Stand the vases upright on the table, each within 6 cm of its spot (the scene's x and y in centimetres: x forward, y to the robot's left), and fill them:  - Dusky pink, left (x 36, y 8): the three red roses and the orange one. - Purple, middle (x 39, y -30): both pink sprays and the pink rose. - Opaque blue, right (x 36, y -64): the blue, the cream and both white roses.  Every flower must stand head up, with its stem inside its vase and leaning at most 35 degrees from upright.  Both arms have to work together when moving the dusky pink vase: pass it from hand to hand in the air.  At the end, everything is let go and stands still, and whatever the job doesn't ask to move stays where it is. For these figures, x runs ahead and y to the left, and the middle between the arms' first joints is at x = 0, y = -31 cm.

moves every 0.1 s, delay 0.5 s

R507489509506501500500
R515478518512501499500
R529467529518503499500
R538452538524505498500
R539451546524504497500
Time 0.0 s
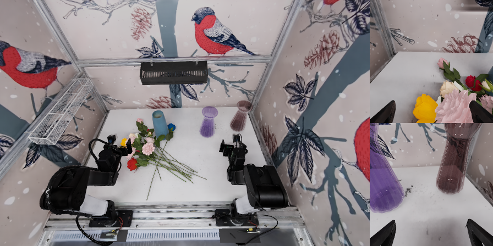C550 R563691376511523597599499488094 L401687374494517598600502506094

R536457549521503496500
R525468545515501497500
R515477538510500497500
R505482523507499498500
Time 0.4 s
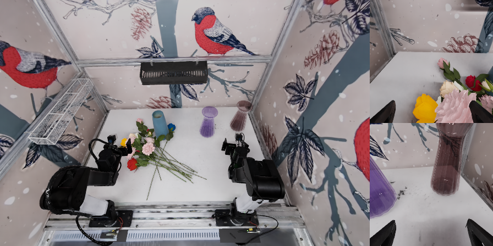C550 R570691380516520597599500484094 L401687374494517598600502506094

R501487512505499498500
R500491505504499499500
R500491504503499499500
R500491504503499499500
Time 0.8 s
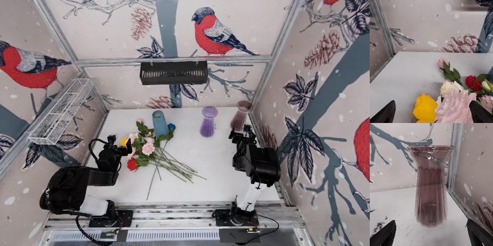C550 R582684394521506597598501478094 L401687374494517598600502506094

R500490504504499499500
R500491503503499499500
R500493502503500499500
R501495501
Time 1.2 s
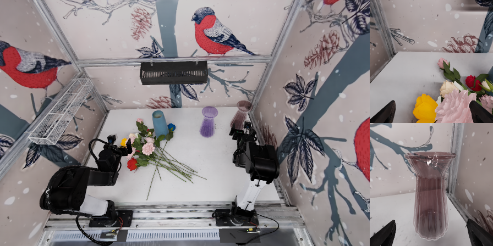C550 R582682398521503598598501479094 L401687374494517598600502506094

R501496501
R501498500
hold
hold
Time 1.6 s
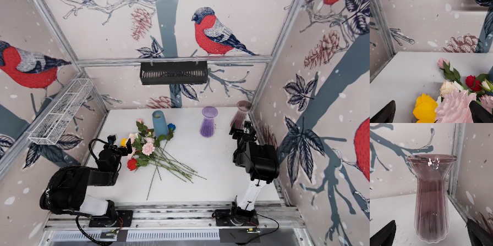C550 R582681399520502598598501479094 L401687374494517598600502506094

hold
hold
R504504514498500500500
R507507528497500500500
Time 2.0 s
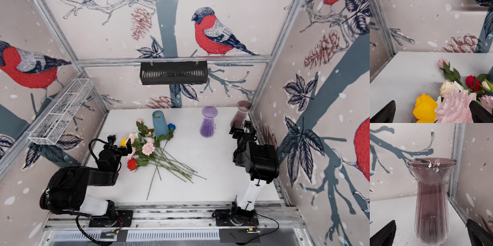C550 R582680399520500598598501480094 L401687374494517598600502506094

R510507542497500501500
R510509546495500501500
R509511543494500501500
R508511539494500501500
R507511532495500501500
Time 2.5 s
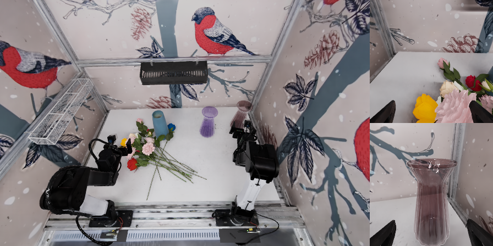C550 R583679401521499598598501479094 L401687374494517598600502506094

R505510528496500501500
R503510517496500501500
R501509509496500501500
R499509502495500501500
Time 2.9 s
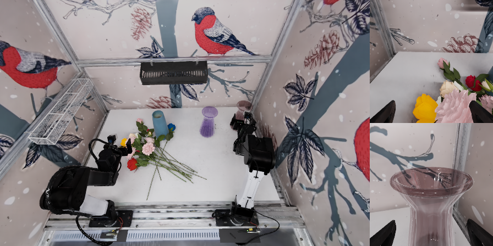C550 R586678416521497598598500479094 L401687374494517598600502506094

R499508502496500501500
R499507502496500501500
R499506502497500501500
R499505501497500501500
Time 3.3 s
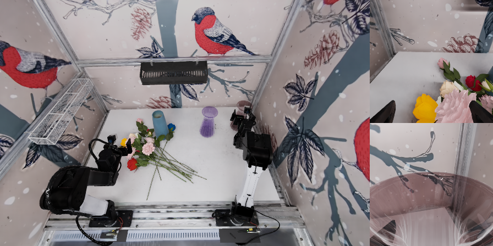C550 R588678424521497598598500479094 L401687374494517598600502506094

R499503501
R499502500
hold
hold
